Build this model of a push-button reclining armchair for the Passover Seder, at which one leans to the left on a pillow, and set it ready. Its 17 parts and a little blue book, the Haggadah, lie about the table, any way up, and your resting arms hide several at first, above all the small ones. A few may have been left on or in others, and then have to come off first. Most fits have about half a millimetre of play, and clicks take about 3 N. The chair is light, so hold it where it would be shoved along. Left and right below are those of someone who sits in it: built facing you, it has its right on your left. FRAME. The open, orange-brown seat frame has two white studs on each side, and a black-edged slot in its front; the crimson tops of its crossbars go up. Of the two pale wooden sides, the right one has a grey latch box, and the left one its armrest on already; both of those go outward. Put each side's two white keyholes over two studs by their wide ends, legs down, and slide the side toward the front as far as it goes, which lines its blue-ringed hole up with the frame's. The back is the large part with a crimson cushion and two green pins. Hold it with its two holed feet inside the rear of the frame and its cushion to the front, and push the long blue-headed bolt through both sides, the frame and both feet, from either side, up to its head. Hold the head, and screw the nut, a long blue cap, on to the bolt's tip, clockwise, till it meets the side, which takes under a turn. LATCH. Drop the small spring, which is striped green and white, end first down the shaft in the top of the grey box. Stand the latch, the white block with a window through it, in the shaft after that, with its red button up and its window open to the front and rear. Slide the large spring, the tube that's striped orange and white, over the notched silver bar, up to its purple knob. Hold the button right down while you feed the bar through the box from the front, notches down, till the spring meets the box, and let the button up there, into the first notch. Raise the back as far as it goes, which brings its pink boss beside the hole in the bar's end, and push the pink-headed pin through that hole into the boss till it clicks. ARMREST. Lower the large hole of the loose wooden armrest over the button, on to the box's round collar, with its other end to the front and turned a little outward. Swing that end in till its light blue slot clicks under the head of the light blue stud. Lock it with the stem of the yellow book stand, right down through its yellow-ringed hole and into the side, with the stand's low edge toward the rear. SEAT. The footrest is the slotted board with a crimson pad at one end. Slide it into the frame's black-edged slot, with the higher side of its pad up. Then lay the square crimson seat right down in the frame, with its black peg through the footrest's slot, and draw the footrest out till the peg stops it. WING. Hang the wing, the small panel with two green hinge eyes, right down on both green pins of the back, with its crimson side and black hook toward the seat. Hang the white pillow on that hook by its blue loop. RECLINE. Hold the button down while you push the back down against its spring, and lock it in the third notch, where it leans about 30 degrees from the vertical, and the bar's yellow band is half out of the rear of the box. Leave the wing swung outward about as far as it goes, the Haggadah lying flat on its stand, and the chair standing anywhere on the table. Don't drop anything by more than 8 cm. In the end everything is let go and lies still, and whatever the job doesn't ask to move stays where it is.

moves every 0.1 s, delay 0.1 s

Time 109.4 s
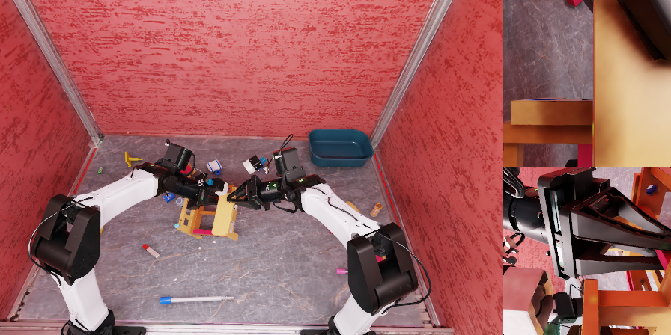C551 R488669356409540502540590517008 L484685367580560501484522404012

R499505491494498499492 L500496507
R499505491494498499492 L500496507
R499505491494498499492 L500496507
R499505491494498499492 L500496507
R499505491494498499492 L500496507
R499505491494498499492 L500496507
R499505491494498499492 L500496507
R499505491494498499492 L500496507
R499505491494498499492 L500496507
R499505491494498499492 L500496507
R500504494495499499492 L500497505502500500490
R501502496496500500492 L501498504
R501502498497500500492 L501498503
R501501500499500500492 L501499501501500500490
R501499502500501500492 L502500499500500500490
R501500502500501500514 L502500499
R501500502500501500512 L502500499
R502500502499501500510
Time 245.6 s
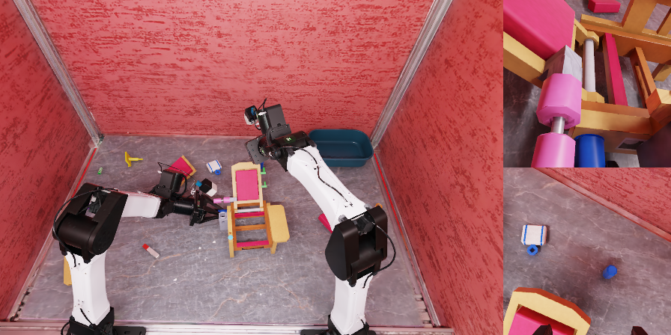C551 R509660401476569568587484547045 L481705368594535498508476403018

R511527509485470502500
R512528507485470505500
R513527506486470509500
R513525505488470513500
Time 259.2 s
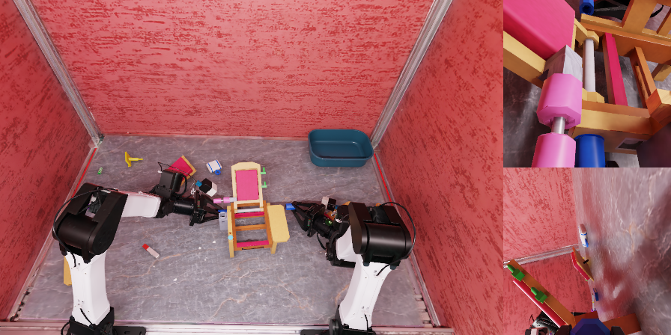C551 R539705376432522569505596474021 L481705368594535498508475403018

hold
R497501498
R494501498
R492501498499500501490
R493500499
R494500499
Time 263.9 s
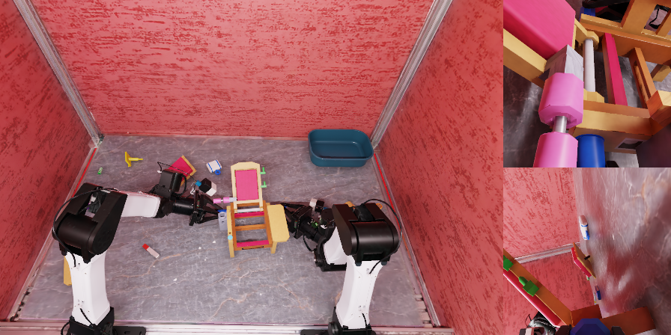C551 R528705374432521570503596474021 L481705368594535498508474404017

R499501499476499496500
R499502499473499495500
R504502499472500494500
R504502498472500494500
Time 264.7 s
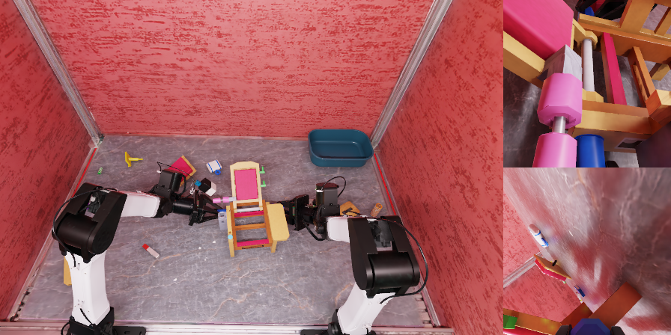C551 R527705374433556549509571430021 L481705368594535499508475404017

R505502495472501494500
R505502495472501495500
R505501495472501494500
R505501494473501494500
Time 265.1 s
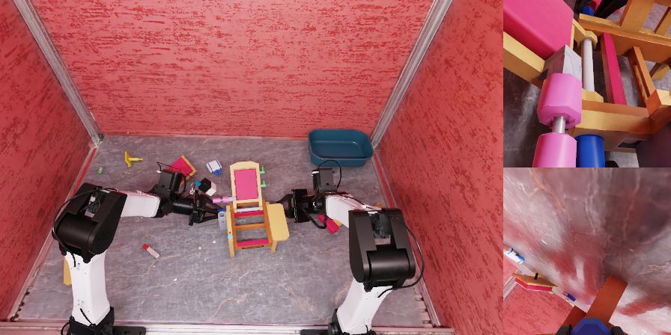C551 R526705374435569533510551415021 L481705368594535499508475404017

R505501494473501494500
R505501494473501495500
R505501494473500495500
R505500494472500495500
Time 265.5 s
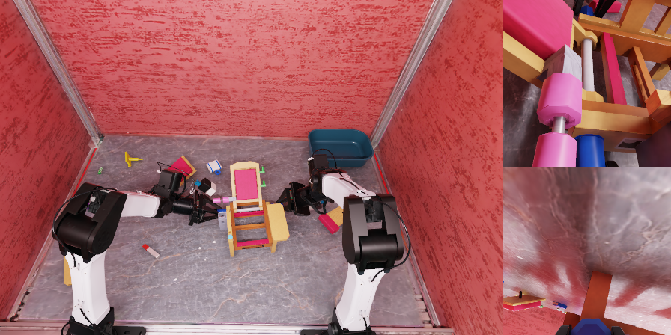C551 R526705374438578509512521403021 L481705368594535499508475404017

R505500494473501495500
R505500494473501495500
R505499494473501495500
R505499494472501495500
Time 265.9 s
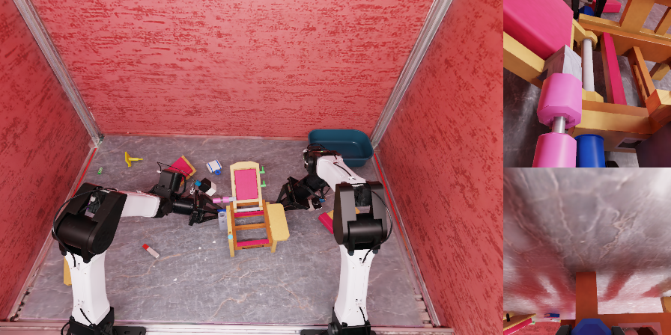C551 R526705374441580486513493401021 L481705368594535499508475404017

R505499494480501496500
R505499494489501498500
R505500495495501499500
R505500497497501500500
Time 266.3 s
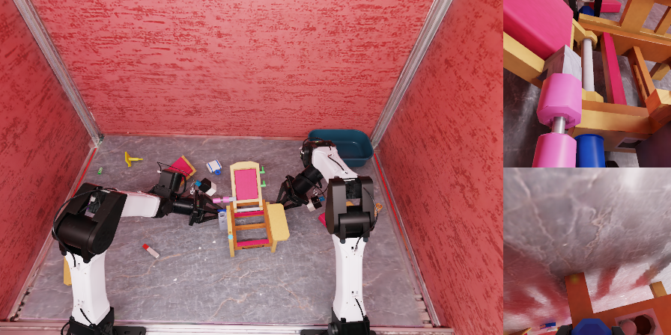C551 R526705373443578473513476404021 L481705368594535499508475404017

R505500497497501500500
R505500496497501500500
R505500497497501500500
R504500497497501500500
R504500497497501500500
R504500497497501500500
R503500497
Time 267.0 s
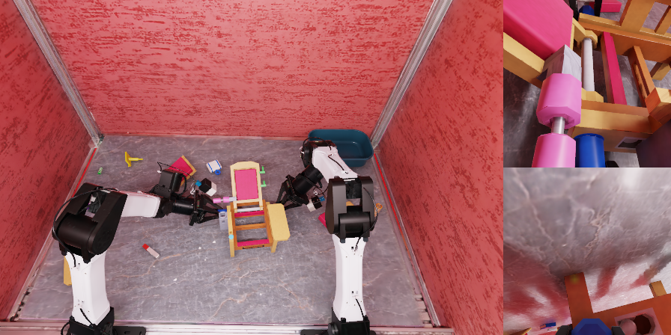C551 R527705373443577473512475404021 L481705368594535499508475404017

R503500497
R503500497
R503500497
R502500497
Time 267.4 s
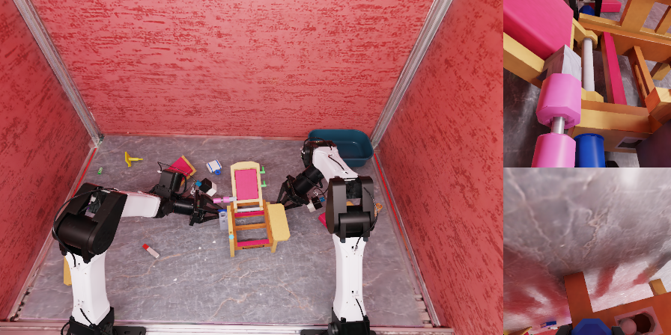C551 R527705373442577472512474404021 L481705368594535499508475403017

R502500497
R502500498
hold
hold
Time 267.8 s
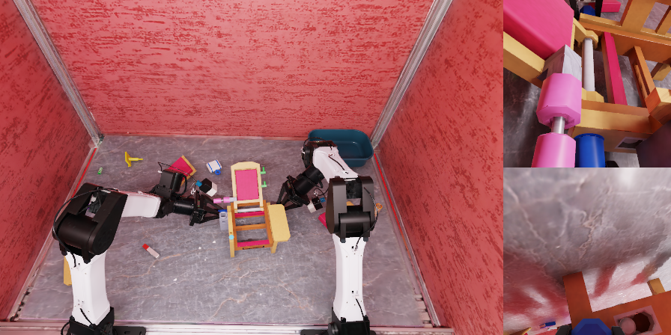C551 R527705373442576471512473404021 L481705368594535498508475403017

hold
R501500499500500499516
R501500499500500499516
R500500500501500499511
R500501503
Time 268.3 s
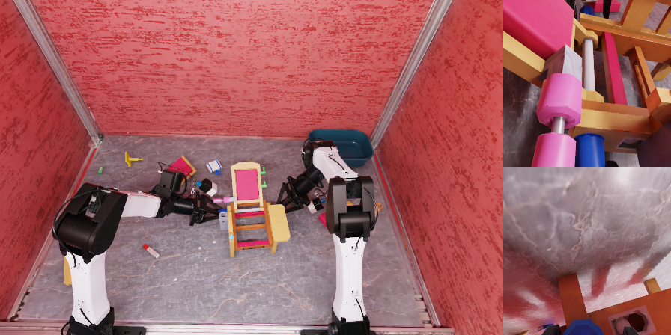C551 R527705372443576470512471405035 L481705368594535498508475403017

R499500504
R499499506503500501500
R504499507503501501500
R509499508503501501500
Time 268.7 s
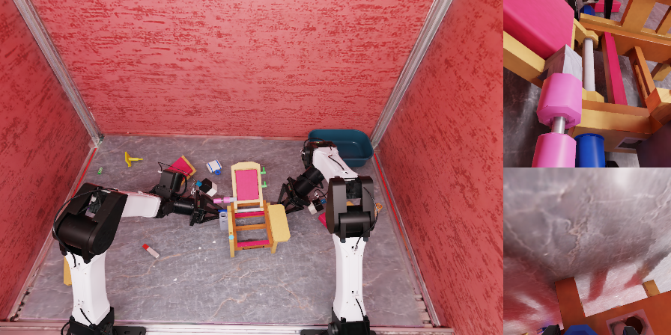C551 R527705371444576469512470405035 L481705368594535498508475404017

R514499507502501501510
R519499508502501500510
R515495506510500502512
R509492504517499503507
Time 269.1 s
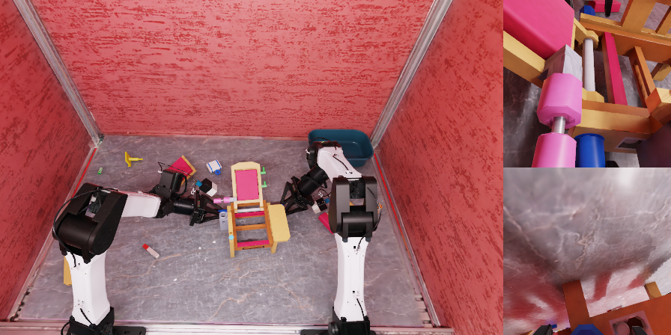C551 R530705372443577471511472405044 L481705368594535498508475404017

R503490503525499504500
R500483510532499505500
R498481518537499506500
R497483522538499507500
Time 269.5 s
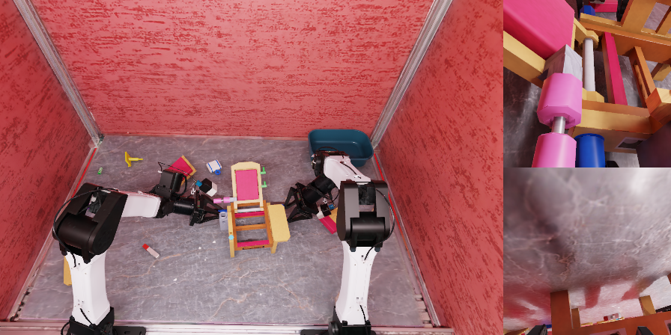C551 R533707368442579479511482402051 L481705368594535498508475404017

R497487522537499507500
R497487523537499508500
R496485524538499508500
R496482525539499508500
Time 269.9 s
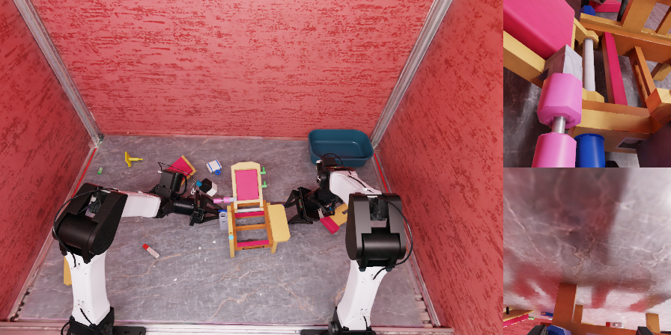C551 R534707367440580504512513402051 L481705368594535498508475404017

R496481526539499508500
R496479527540499508500
R496478527540499508500
R496477526540499508500
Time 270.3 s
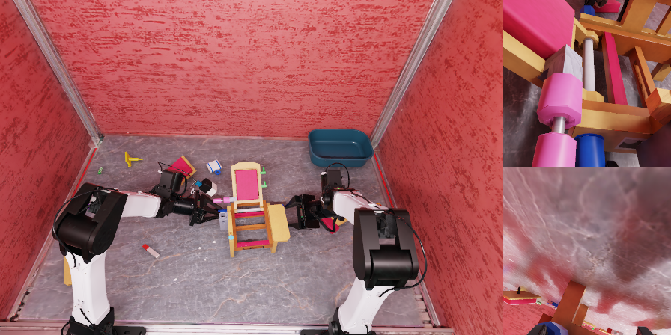C551 R533708367438574524511539409051 L481705368594535498508475404017

R497476526540499508500
R497477524540499507500
R497478522540499507500
R497479520539499507500
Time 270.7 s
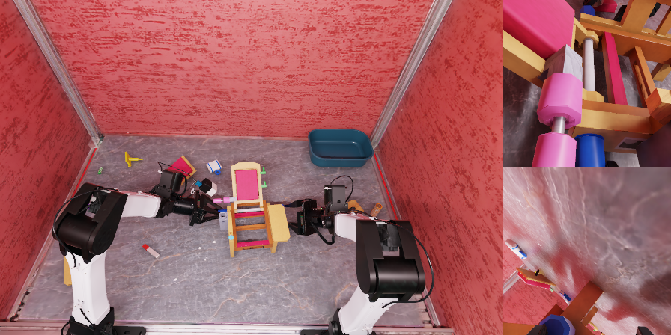C551 R533709369435562545510565425051 L481705368594535498508475404017

R498479518538499508500
R498480518538499508500
R498482515536499507500
R498484511533499507500
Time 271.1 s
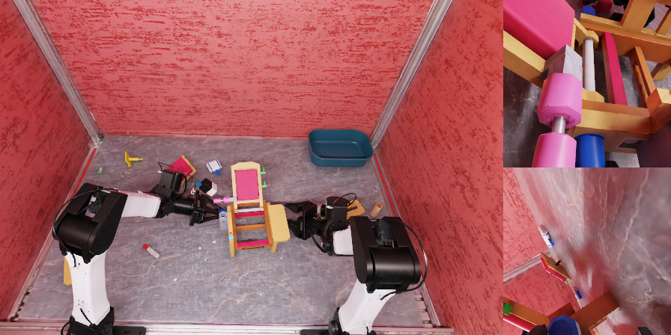C551 R533709371434545559508583445051 L481705368594535498508475404017

R498485508527499506500
R499484506519499505500
R499484504511499505500
R499485502507499504500
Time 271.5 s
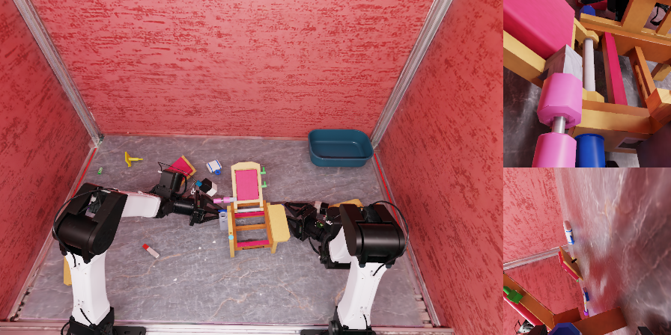C551 R533709374433528569506594468051 L481705368594535498508475404017

R499486502506499503500
R499487502506498502500
R499488501506498502500
R499489501506499501500
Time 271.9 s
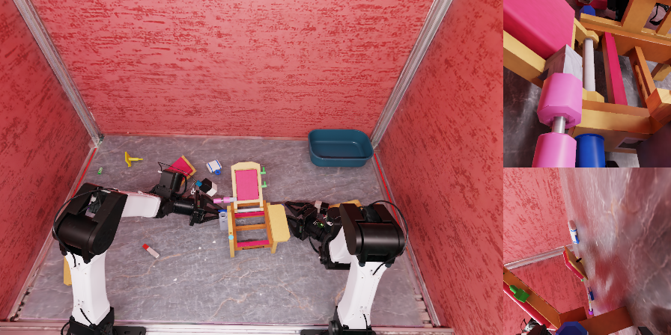C551 R533708374432526569504595468051 L481705368594535498508475404017

R499491502505499501500
R499493502504499500500
R499495502503500500500
R500497502
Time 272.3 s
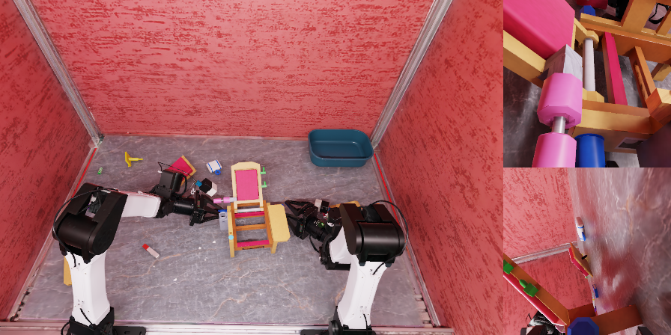C551 R533706374431523569503596472051 L481705368594535498508475404017

R500498501
hold
hold
hold
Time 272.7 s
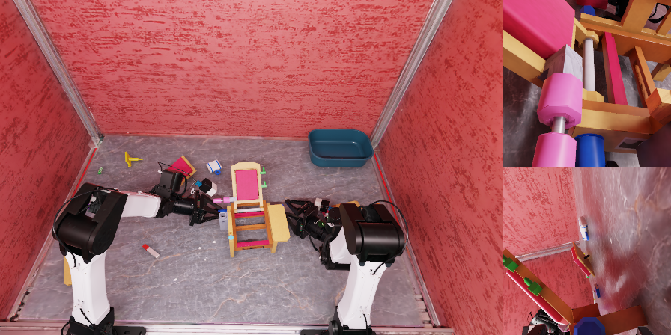C551 R533705374431521569503596474051 L481705368594535498508475404017

R497502501
R493502501500500499500
R492501501
R490500500
R491500500
R492500500
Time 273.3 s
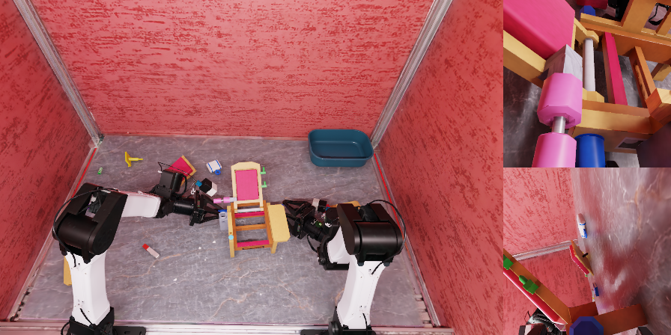C551 R531705374431522569504596473051 L481705368594535498508475404017

R492500500
R492500500
R494500500500501500464
R497501500499501500464
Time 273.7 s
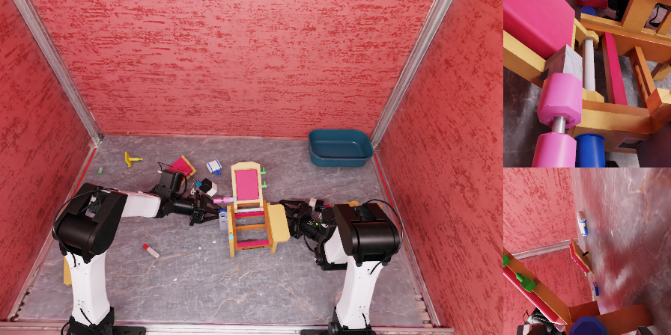C551 R528705374431522569504596474043 L481705368594535498508475404017

R499501500499501500480
R499502500499500500495
R499502500499500500495
R499502500499501500495
R499502500499501500505
hold
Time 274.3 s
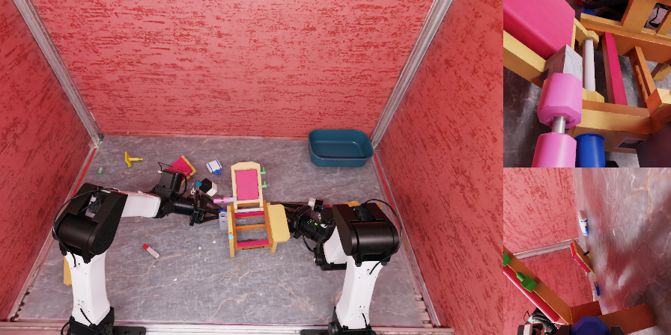C551 R527705374431521569504597474021 L481705368594535498508475404017

hold
hold
hold
hold
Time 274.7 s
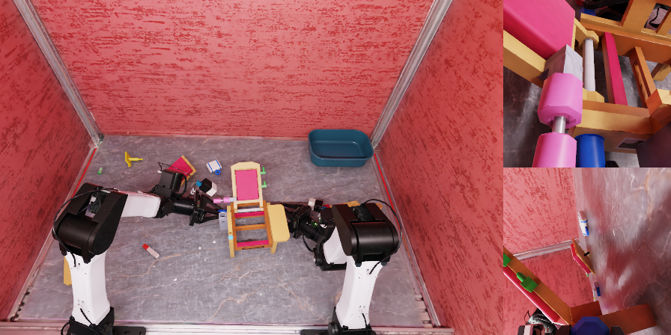C551 R527705374431521569504596474021 L481705368594535498508474404017

hold
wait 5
R500501500491500498500
R500501500483500497500
R500502500476499496500
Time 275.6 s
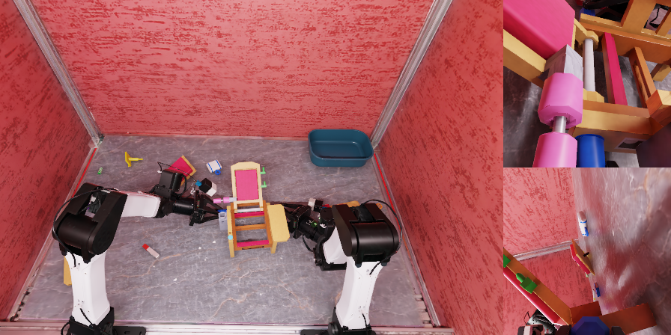C551 R527705374431524569504596471021 L481705368594535498508474404017

R500502500473499495500
R500502499472499495500
R500502498471499495500
R500502497471499495500
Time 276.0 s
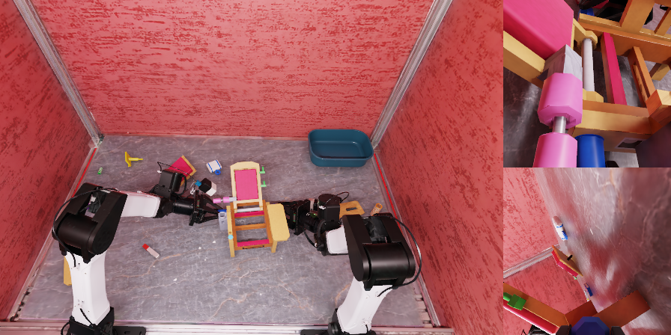C551 R527705374432542560506585448021 L481705368594535498508474404017

R501502496471500494500
R501502494471500494500
R502502493471500494500 L501500498
R502502493471500494500 L501500498
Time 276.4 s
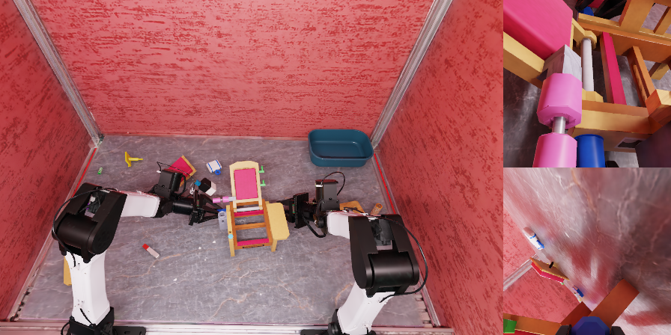C551 R527705375433559545509567426021 L480705368594535499508474404017

R502502493471500495500 L501500498
R502502492471500495500 L501500498
R502501492471500495500 L501500498
R502501492471500495500 L501500498
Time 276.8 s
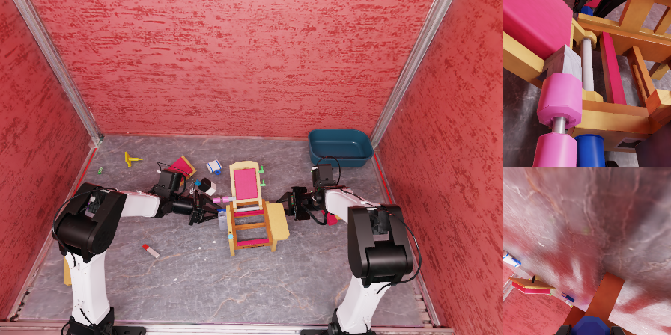C551 R526705375435571529511546412021 L480705368594535499508474404017

R502501492471500495500
R502501492472500495500
R502500491472500494500
R502500491472500495500
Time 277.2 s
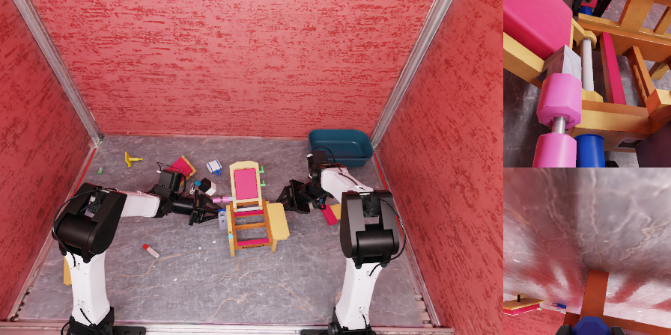C551 R526705374438578507512518402021 L480705368594535499508475404017

R502500491472500495500
R501500491472500495500
R501499491471500495500
R502499491479500497500
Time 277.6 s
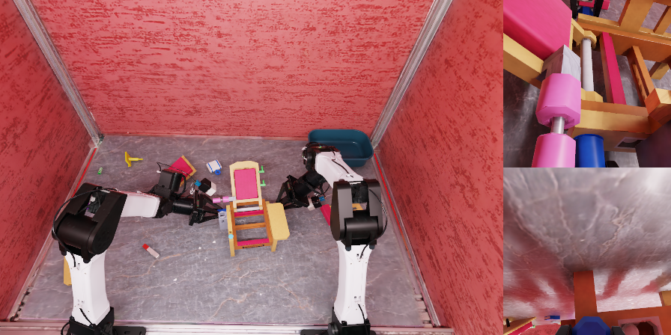C551 R526705374441580485512490401021 L481705368594535499508475403017

R502500491487501499500
R502500492494501500500
R501500494495501500500
R501500494495501500500
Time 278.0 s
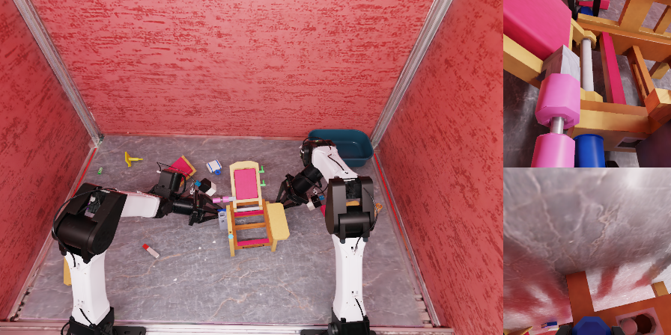C551 R526705374443578474513477404021 L481705368594535499508476403017

R501500494495501500500
R501500494495501500500
R501500494496501500500
R502500494496501500500
R502501494496501500500
R502501495496501500500
